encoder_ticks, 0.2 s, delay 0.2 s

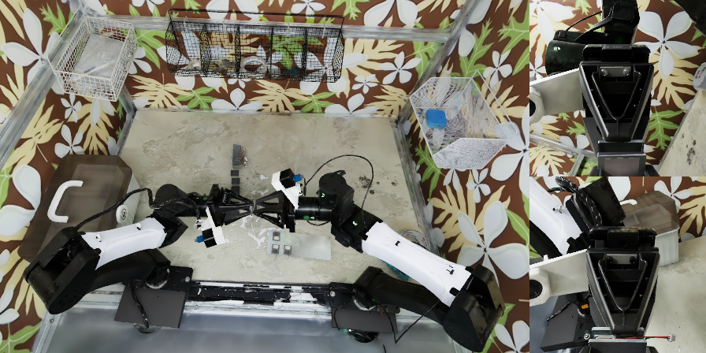R joints 48 58 37 10 -41 7, 135 14 281, 0 99 -15, 96 -4 -27, 28. L joints -35 59 13 63 53 62, 139 43 274, 1 -99 16, -27 -16 -95, 22. Camera -169 -16 926, 52 3 -85, 9 -100 2
2590,2709,2466,2165,1584,2133,28,1646,2717,2194,2763,2649,2748,22

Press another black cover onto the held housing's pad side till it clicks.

2623,2755,2475,2206,1614,2144,15,1644,2717,2195,2763,2650,2748,9
